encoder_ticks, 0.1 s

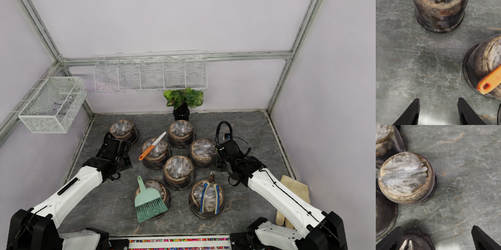R joints 29 64 52 -43 21 25, 285 -213 168, 64 -3 -76, -5 -100 0, 88. L joints -18 73 51 -35 -19 -28, 323 251 129, 57 12 -81, 26 -96 4, 49. Camera -135 -46 893, 66 -1 -76, -5 -100 -2
2380,2778,2644,1564,2282,2332,88,1840,2882,2631,1649,1835,1725,49

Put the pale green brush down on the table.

2454,2825,2776,1348,2307,2475,87,1795,2915,2710,1478,1849,1623,48
